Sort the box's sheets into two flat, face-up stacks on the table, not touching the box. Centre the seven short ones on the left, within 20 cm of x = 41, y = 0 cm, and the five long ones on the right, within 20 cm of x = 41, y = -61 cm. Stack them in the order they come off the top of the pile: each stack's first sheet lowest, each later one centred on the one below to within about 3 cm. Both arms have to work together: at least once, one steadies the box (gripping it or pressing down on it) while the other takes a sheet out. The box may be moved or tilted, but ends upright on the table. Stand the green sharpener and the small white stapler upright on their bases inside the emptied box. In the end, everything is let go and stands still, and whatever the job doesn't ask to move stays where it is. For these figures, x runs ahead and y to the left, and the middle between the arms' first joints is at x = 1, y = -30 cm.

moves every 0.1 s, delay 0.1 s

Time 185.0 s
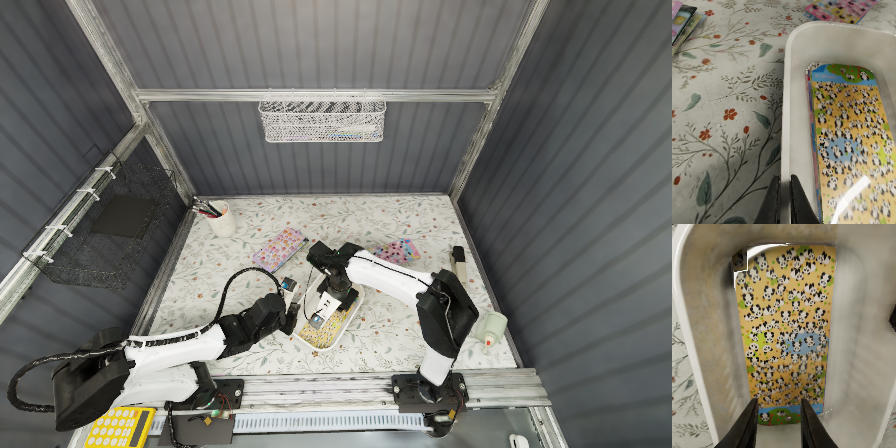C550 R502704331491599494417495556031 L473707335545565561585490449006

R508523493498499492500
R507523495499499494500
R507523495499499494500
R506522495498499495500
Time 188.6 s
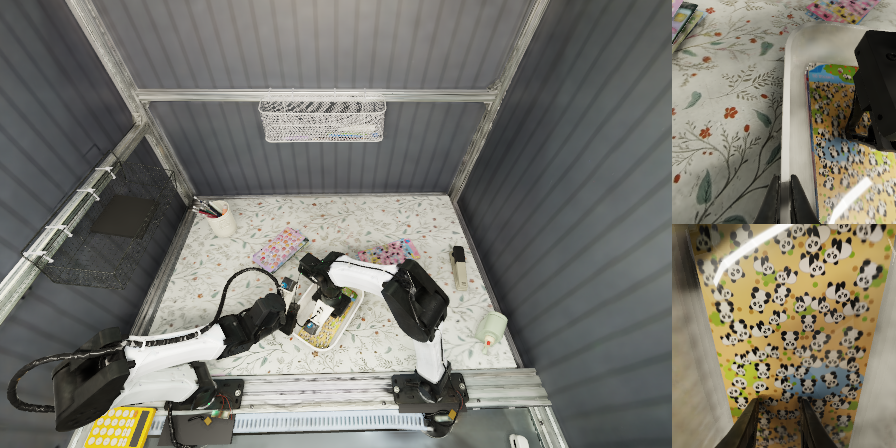C550 R498717333499600491417504555036 L473707335545565561585489449006

R500491502509503502526
R505490500512504501540
R507489500512504501528
R506488502512504502516
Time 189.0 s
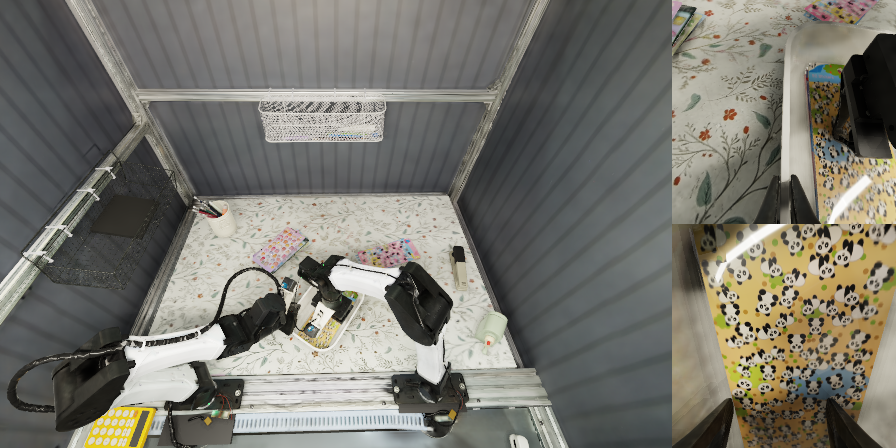C550 R501716331502600499417502556082 L473707335545565561585490448006

R501490505509504503500
R500494505506503502500 L498501500
R499498505504503502500 L498501501
R498501505503502502500 L497501501
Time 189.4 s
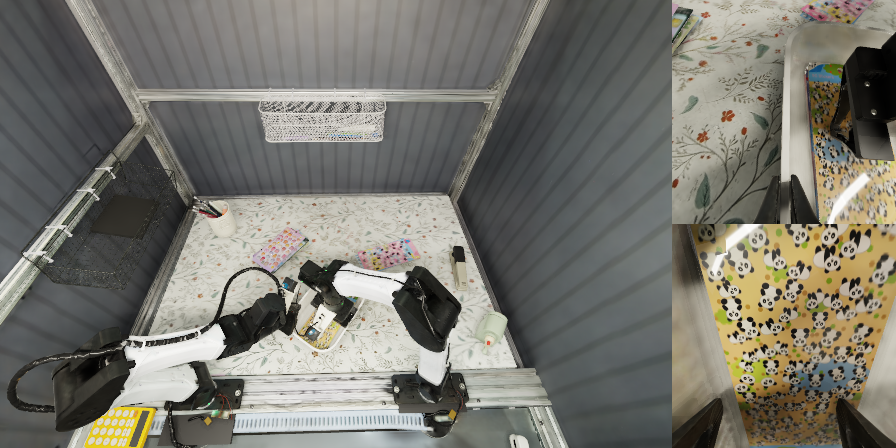C550 R501716332501600504418499557083 L473707335546565561584490447006

R497501504503502502500 L498501501
R497502504502502502500 L498501500
R497501503 L498501500
R498501503 L498501500
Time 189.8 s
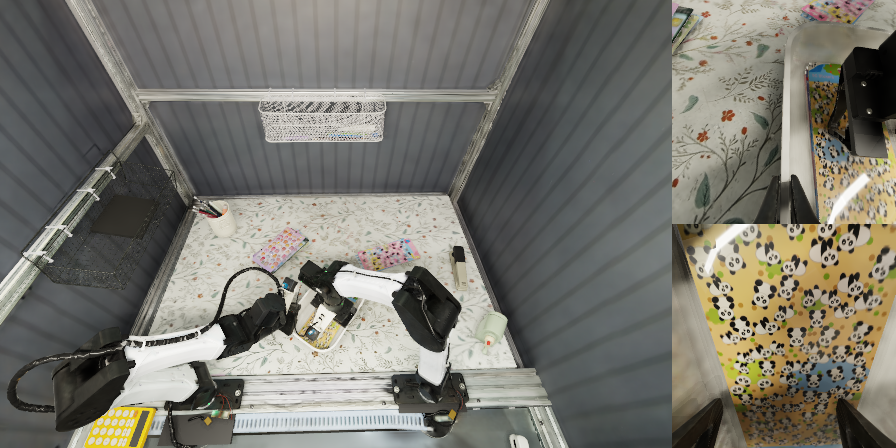C550 R501717333500600505418498558083 L473707335545565561585490448006

R498500502 L498500501
R499500502
hold
hold
